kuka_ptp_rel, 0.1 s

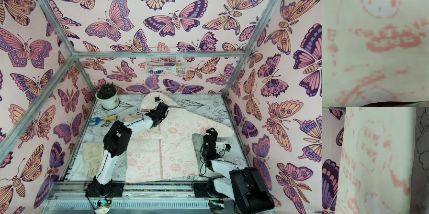R joints 11 69 10 32 35 95, 302 -346 89, 82 -43 -38, -43 0 -91, 94. L joints -39 127 94 -9 -32 -28, 504 10 98, 82 1 -58, 4 -100 4, 10. Camera -106 -17 909, 62 1 -79, 0 -100 0

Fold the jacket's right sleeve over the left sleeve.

R: PTP_REL {A1 -0.05, A2 0.95, A3 -0.35, A4 0.51, A5 -0.02, A6 -0.06}
R: GRIP(94.3)
L: PTP_REL {A1 -0.02, A2 0.06, A3 0.05, A4 0.00, A5 -0.02, A6 -0.04}
L: GRIP(0.0)
